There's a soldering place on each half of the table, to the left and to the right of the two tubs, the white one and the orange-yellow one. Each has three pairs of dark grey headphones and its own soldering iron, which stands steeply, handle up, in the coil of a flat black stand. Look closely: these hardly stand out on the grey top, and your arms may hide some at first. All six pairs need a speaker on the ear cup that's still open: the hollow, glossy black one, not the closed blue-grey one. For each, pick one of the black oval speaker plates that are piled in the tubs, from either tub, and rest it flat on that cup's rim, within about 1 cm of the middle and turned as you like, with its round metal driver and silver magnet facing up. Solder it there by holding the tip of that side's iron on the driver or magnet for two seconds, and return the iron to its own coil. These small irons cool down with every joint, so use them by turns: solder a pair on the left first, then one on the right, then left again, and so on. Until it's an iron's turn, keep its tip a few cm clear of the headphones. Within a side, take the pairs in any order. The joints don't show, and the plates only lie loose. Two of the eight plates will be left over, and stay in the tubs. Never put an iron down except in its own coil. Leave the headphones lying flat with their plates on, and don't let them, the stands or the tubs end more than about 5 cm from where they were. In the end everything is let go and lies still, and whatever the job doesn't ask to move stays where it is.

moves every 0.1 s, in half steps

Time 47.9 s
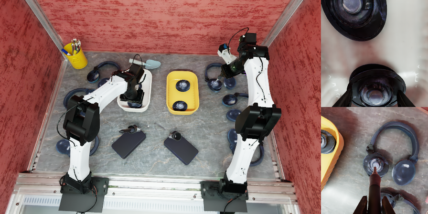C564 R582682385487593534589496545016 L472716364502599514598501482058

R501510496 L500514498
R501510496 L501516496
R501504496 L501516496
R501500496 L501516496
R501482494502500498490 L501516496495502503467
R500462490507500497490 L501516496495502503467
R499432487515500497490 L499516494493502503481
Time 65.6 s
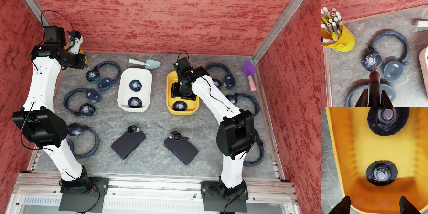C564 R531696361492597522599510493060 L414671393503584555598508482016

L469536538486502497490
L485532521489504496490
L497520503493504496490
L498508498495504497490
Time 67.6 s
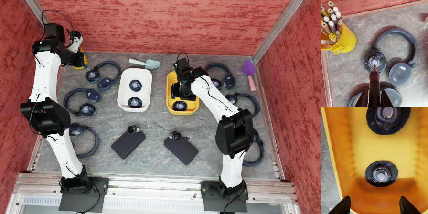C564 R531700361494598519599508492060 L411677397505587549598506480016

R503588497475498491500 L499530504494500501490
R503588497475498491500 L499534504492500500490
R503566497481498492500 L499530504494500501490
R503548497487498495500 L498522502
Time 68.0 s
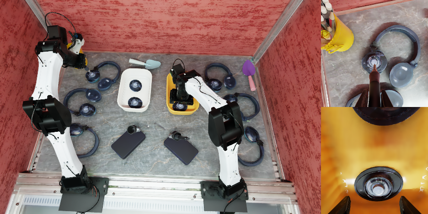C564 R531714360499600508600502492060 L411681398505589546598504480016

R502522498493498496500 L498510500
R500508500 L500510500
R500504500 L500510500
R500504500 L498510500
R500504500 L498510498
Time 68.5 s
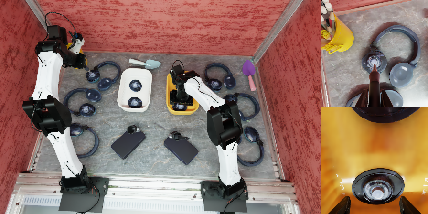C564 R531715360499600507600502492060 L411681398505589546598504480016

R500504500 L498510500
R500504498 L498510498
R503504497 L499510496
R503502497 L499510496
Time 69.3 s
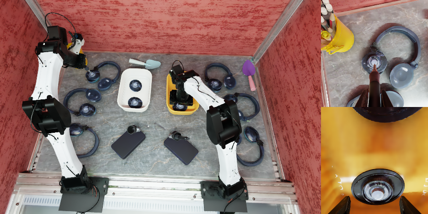C564 R531716360500600505600501493060 L411682398505588547598505480016

L498508498
R500504500 L498508498
R500508500 L500508498
R502516498496500499500 L500508498
R503524497 L500508498
R505530495492500498500 L500508498
R505530495492500498500 L500506498
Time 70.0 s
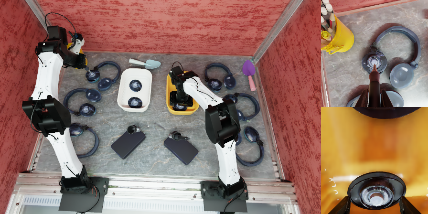C564 R532718359501600503600500493060 L411682398505588547598505480016

R505528495494500499500 L500508498
R503520497 L500506498
R503518497 L500506498
R501520496496500499500 L500508498
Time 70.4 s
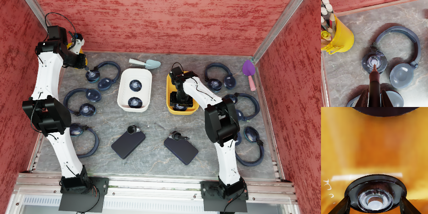C564 R532720359501600502600499493060 L411682398505588547598505480016

R503520497 L500506498
R503518497 L500506498
R503518497496500499465 L501504496
R503518497496500499465 L501500496
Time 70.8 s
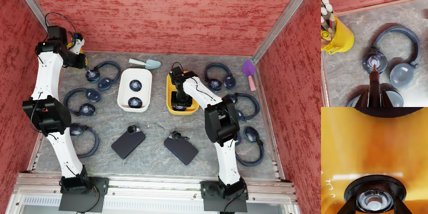C564 R532720359500600502600500493044 L411682398505588547598505480016

R506518493497502497480 L501484494502500500490
R504518491495500497482 L500468492504500499490
R506510489495500497482 L503438488512500501490
R509500486493500494482 L503408484520500502490
R514468485493500494490 L510380473526502502490
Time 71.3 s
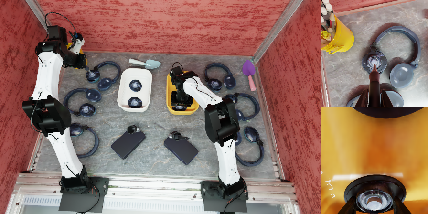C564 R532720359500600501600500493044 L411681398505588547598505480016

R517438485493500494490 L517354459533504501490
R519392490498500498490 L533338433539510498490
R518352502506500501490 L545328416544516497490
R524338522515496505490 L565334389544524493490
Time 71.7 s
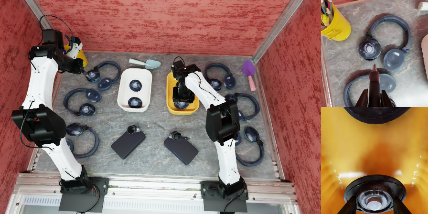C564 R533709361501600500600499493044 L414673384507588547597505477016

R533332536525494507490 L581346378545528489490
R564356546529492508490 L592364366542532487490
R587378553531490507490 L595376363540532484490
R617410537525488505490 L591386362540532484490
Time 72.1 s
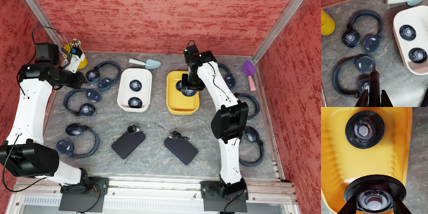C564 R544694370498599510600503494044 L425663361517584551594502466016

R632426524520486504490 L590396358536532483490
R642446498510486502490 L589408353534530483490
R644460476502484500490 L590422350532530482490
R643474463494484499490 L587438345530528482490
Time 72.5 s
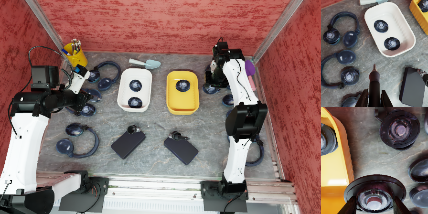C564 R571693371499600509600501495044 L437657337529579554588500453016

R642478459492482498490 L583446344529524482490
R628484466494484499490 L577448351529520482490
R613496469494486499490 L574450356529516482490
R578508478496490499490 L564460383527512481490
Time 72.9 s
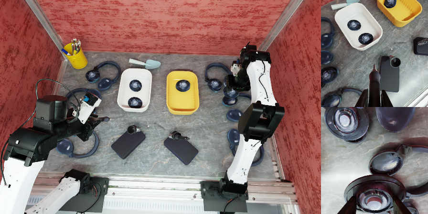C564 R593694367500600505600500496043 L450655315540575553580500440016

R551522482496492501490 L555470407525506481490
R519516488496492501490 L539484451520500484490
R499504494500494502490 L532490482516496483490
R492490500 L518486512516490483490
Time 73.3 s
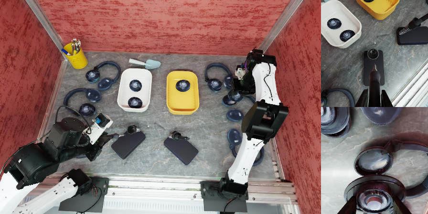C564 R600699364499600500600501498043 L459660300546575548571501430016

R492484500 L515478517518492481490
R492484500 L513464517521494480490
R492484500 L511456515521496478490
R492482500 L512448513522496476490
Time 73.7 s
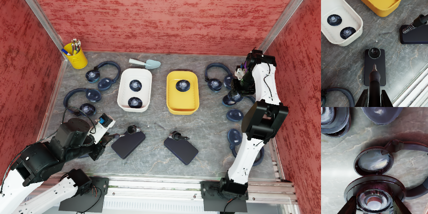C564 R600699364499600500600501499043 L460663301544576548573502431016

R494480501 L510448510522496476490
R494480501 L510448508519496478490
R496480501 L509450508519496478490
R496482501 L509454508518498481490
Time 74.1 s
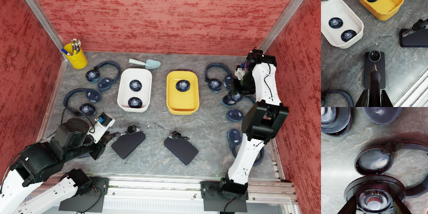C564 R600698364499600501600501499043 L460661302546573551574501432016

R496488501 L507462506516500485490
R498496502 L505474505510500490490
L503486505505500495490
L503494503
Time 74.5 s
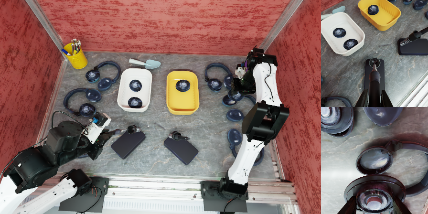C564 R599696364500600502600500499043 L461657302550567555574501433016

hold
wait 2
R502512509500500498490 L502502502
R503522515503500497490 L505504505
R504546521501500494490 L508512510
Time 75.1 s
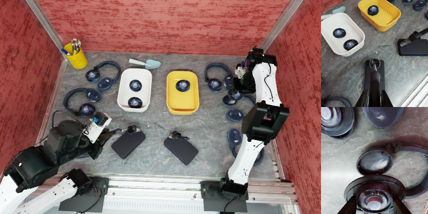C564 R599697365500600504600500500043 L461657303550567555574500433016

R503568523497502493490 L512520513
R504580521493502492490 L513534515497500503490
R504594517487502493490 L515546517495500505490
R505592505483504494490 L515548517492500507490
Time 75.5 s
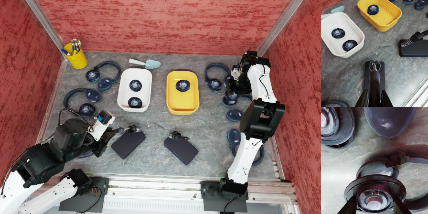C564 R598705368501600503600499501043 L463660305549568555574500433016

R507580495482504496490 L513546515495500505490
R506558491486504497490 L512536513495500503490
R508544491488504497490 L508532510
R508536493490504498490 L508526510497500503490
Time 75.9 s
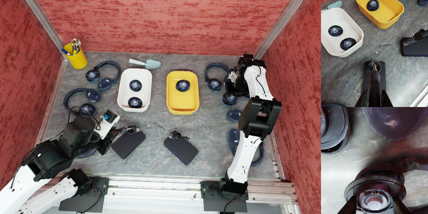C564 R598710368501600499600499501043 L465664307548569554574501433016

R508534493490504498490 L509528508
R508532493491504496490 L507528508
R508530493493504496490 L507530506495500503490
R508530493493504496490 L503528505495498503490
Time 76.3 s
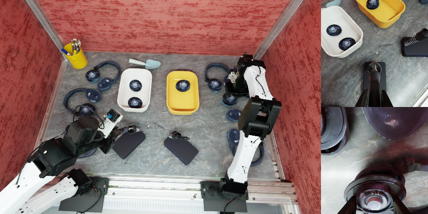C564 R598711368501600499600499501043 L466667309548570553574500433016

R508530493492504498490 L502526502495498503490
R506526493492502498490 L500522500
R503518495494502499490 L498518500
R503506497 L498516500
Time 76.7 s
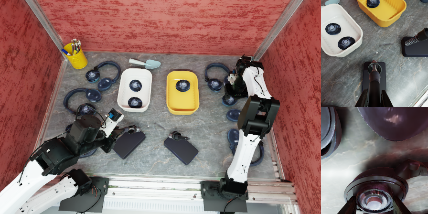C564 R598715367501600496600499500043 L467668309547571552574500433016

L498514498
L498514498
L498514498
L498514500
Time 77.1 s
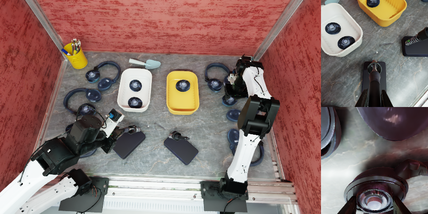C564 R598715367501600496600499500043 L467669309547571552574500433016

L498510500
L498508500
L498508500
L498508500
L498508500
